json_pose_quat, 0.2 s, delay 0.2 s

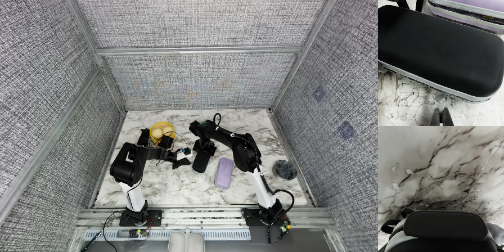R 341 -28 29, -5 -4 -100, -39 -92 5, 82. L 280 72 31, -2 -81 -58, -100 -1 5, 4. Camera -144 50 885, 64 2 -77, 0 -100 -2
{"right": {"position": [0.341, -0.028, 0.029], "rotation": [0.022, 0.980, -0.198, -0.022], "gripper": 0.082}, "left": {"position": [0.280, 0.072, 0.031], "rotation": [0.338, 0.640, -0.617, 0.310], "gripper": 0.004}}

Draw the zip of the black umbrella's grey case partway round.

{"right": {"position": [0.352, -0.018, 0.026], "rotation": [-0.002, 0.987, -0.163, -0.004], "gripper": 0.070}, "left": {"position": [0.300, 0.065, 0.025], "rotation": [0.337, 0.615, -0.647, 0.301], "gripper": 0.000}}
